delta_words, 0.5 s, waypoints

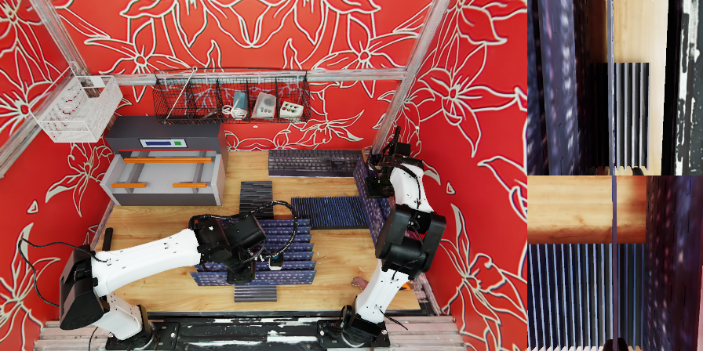R 373 739 531, 0 95 32, 100 -1 1, 2. L -46 736 256, 32 95 0, -1 0 -100, 18. Camera 873, -1 76 64, 100 2 0

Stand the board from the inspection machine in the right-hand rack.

R down 4 away 1 tipaway 0 close 2 L right 3 down 2 away 2 ccw 1 close 1
